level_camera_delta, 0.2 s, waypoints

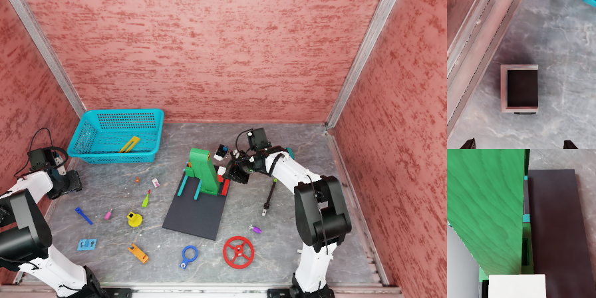R 17 763 511, -67 71 21, 27 -3 96, 29. L -556 811 483, -22 87 44, 89 0 45, 56. Camera 882, 1 78 63, 100 -1 0

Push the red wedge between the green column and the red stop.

R498506488497496502471 L500500500500500500499
